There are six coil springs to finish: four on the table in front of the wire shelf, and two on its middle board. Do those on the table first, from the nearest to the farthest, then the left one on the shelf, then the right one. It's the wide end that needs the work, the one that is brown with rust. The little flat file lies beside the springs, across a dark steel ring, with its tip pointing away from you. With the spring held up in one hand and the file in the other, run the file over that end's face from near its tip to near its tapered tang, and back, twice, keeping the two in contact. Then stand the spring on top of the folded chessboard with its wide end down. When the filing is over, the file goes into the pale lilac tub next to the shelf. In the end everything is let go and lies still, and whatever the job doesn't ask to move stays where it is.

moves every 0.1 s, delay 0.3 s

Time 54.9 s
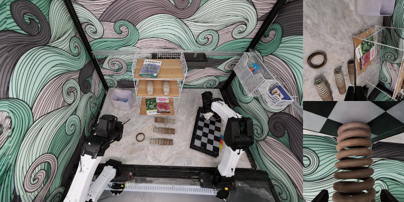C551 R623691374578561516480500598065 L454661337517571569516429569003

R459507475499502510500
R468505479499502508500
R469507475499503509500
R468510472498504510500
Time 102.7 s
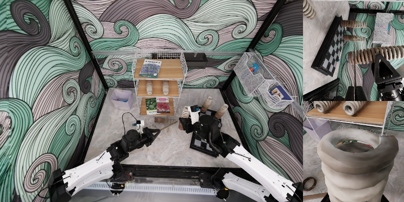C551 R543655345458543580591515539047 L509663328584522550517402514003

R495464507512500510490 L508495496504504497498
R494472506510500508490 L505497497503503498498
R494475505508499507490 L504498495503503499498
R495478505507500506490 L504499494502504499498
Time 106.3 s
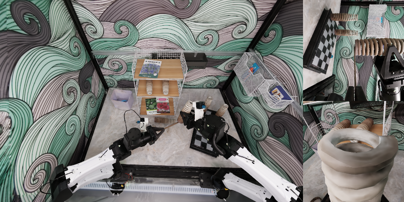C551 R542641347456524586589520540047 L514657327587516546514401509003

L500494500
L500494500
L500494500
L501494500
L500495500
L500495500
L501495500
L501495500
L500495500
L500495500
L500496500
L500496500
L500496500
L500496500
L511496507500500499498
L522496513
R500502499 L533499520500500501498
R499502499 L537502522500500501498
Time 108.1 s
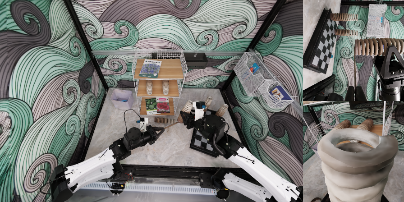C551 R542641347456524587589520540047 L514657327588516546514401509003

R499503499 L531502518
R499503499 L531504518500499500498
R499503499 L532505519500499500498
R499504499 L528505516
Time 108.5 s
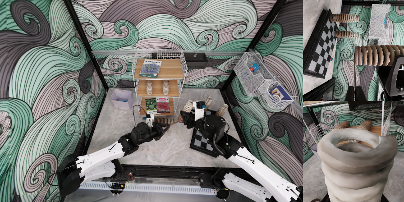C551 R542641348457523587590520539047 L523657334587519545516402510003

R500504498 L523504513500499500498
R500504499 L519504510
R500504499 L512503506
R500504499 L506501502
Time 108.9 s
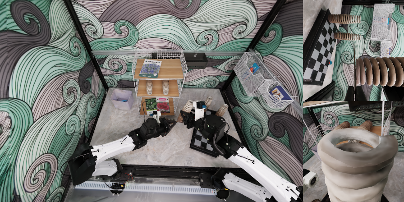C551 R542640348457523587590520539047 L532659339587520545518402510003

R498504498 L488498492
R498503498 L476495484500499498498
R498503498 L476496484
R501503500 L471494481501499498498
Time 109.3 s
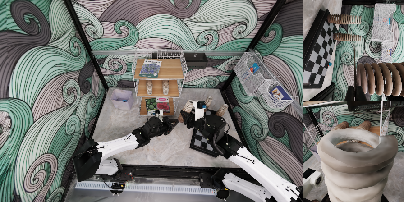C551 R543641348458523588590519539047 L535660341587521545518402510003

R504504501 L469494480501499497498
R505504501499502498490 L471495481
R504504501499502498490 L468495480501500497498
R504504501 L467495479501500497498
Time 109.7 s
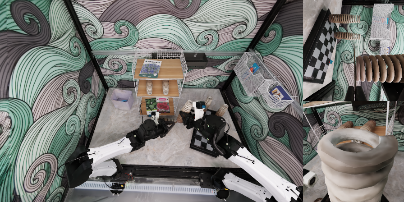C551 R541640347454522586588521542047 L528659336587520545517402510003

R503504501 L472496482501500497498
R503503501 L477496486
R503503501 L484497490
R503502501 L502499502
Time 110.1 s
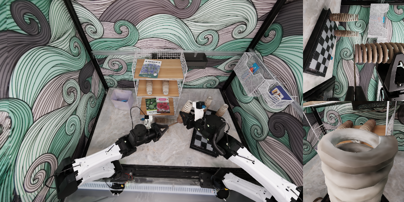C551 R541641347454523586588521542047 L518657330587517545515402509003

R502501501 L519500512500500499498
L533502521
R499497500 L539499524500499499498
R497493500502499502490 L532496519
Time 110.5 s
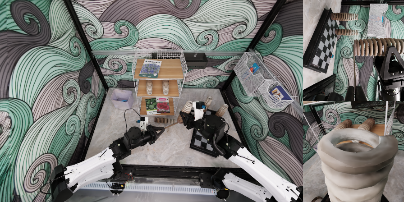C551 R542642347456525586589520540047 L515656328587518545516402509003

R497492501503498502490 L531496519501499498498
R496492500502498502490 L533498520
R496493500502498502490 L529497518501499498498
R496494499502498502490 L524497514
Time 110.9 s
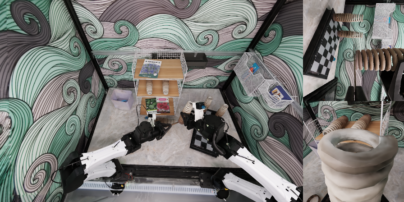C551 R543643347458527586590519538047 L525660335587522544519402511003

R496495499 L519497511
R497497499 L512496506
R498499499 L506497502
R498500499 L489494492
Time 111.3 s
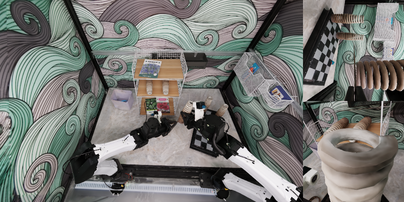C551 R543642348457525587590519539047 L534661340587522544519403511003

R498500499 L476492484501499497498
R498501499 L477493484501499497498
R501504500 L471494480
R504506501498502498490 L472496481500499498498
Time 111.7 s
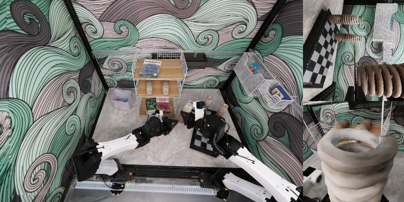C551 R542640347455523586589520541047 L533660340587521545518402510003

R504507501498503498490 L471497481
R504506501498503498490 L473498483500499498498
R504506501498502498490 L478499486500500498498
R504506501498502498490 L482499488
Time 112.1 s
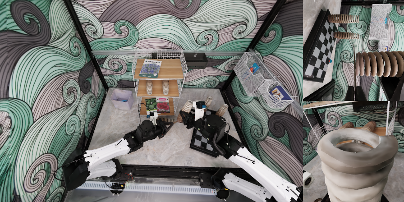C551 R541640347454522586588520543047 L526657335587519545516402509003

R503505501 L485499489501500497498
R503503501 L487498492
R502502501 L489498494501500497498
L491497495
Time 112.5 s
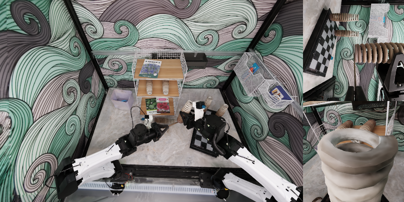C551 R541641347454523586589520542047 L519657331587518545516402509003

L491497495
L490496495501499497498
L490496495501499497498
L493497497501499497498
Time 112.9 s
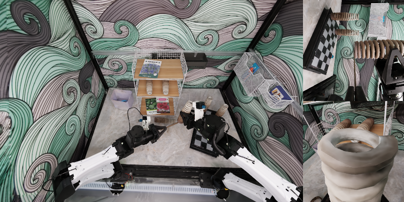C551 R542641347455524586589520541047 L516657329588518545516402509003

L495497498501499497498
L497498500501499497498
L497498500501499497498
L497498500501499497498
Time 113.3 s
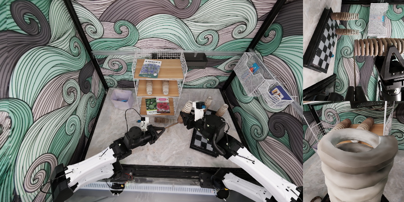C551 R542641347455524586589520541047 L514656327588518545516402509003

L498498500501499497498
L498497500
L499496501
R500498500 L500496501
R499498500 L500496501
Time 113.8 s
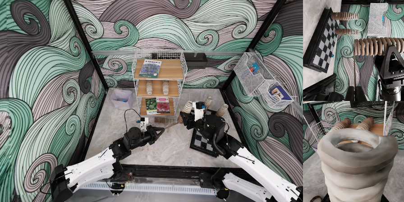C551 R542642347455525586589520541047 L514657327588517545515402508003

R500498500 L500496501
R500498500 L500496501
R500498500 L500496501
R500498500 L500496501
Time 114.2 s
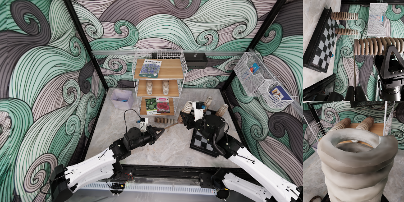C551 R542642347455525586589519541047 L514657327588517545514401509003

L500496501
L500496501
L500497501
L500497500
L500497500
L500498500
L500497500
L500498500
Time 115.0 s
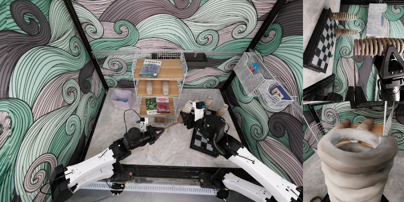C551 R542641347456524586589519541047 L514656327588516545514401509003

L500498500
R509498507499505500490 L491503495499500502498
R518496515498511499490 L481507490497499505498
R526508520498517497490 L478509490494498510498
R531524522496521495490 L480517492489497516498
R526531517495518495490 L488524496487498519498
R528534516496519495490 L485537494483498525498
R531523515501520498490 L479567491477497534498
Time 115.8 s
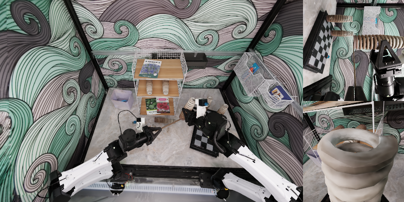C551 R547640352466524591594518530047 L508649325587511548509401506003

R525504513506517501490 L481580492476497535498
R517491510508512504490 L485579492478498532498
R507479508510507506490 L490576493480500528498
R506478508511506507490 L490571492481500527498
